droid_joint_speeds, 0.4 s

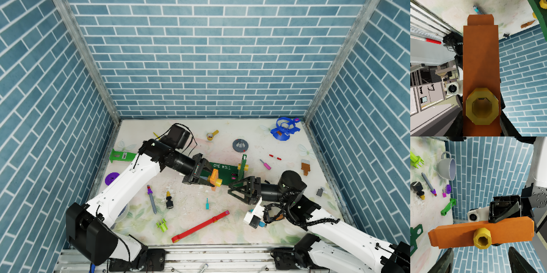R joints 35 55 24 26 -48 -101, 172 -35 260, 13 99 -5, -12 6 99, 62. L joints -31 82 78 -59 56 -106, 196 28 286, -20 -84 -50, 90 -36 24, 38. Camera -126 62 903, 64 -1 -77, -1 -100 1

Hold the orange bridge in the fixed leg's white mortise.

[0.00, 0.00, 0.00, 0.00, 0.00, 0.00, 0.35, 0.00, 0.00, 0.00, 0.00, 0.01, -0.01, 0.74]
